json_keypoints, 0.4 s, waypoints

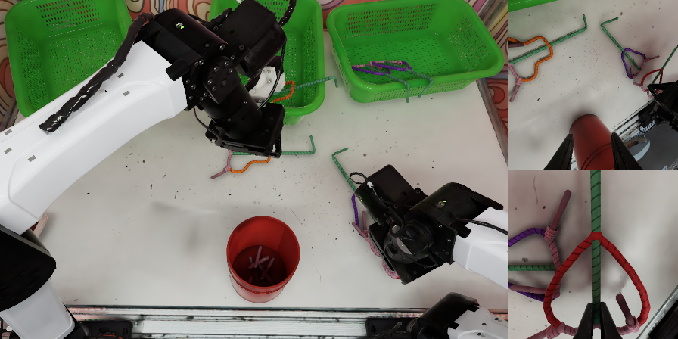R 141 -257 48, 10 -18 -98, -90 -43 -1, 7. L 269 -21 202, 3 -41 -91, -39 -84 37, 34. Camera -16 15 690, 45 -3 -89, -1 -100 3
{"right": {"points": [129.2, -235.4, 165.9, 153.1, -250.9, 48.6, 128.9, -262.5, 48.2]}, "left": {"points": [264.7, 28.3, 311.7, 258.1, -44.0, 212.4, 279.0, 1.4, 192.6]}}

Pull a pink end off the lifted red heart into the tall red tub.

{"right": {"points": [109.1, -230.5, 288.2, 164.5, -216.1, 182.0, 147.3, -232.8, 173.7]}, "left": {"points": [261.3, 25.9, 312.5, 252.7, -46.5, 213.4, 274.4, -1.2, 193.2]}}
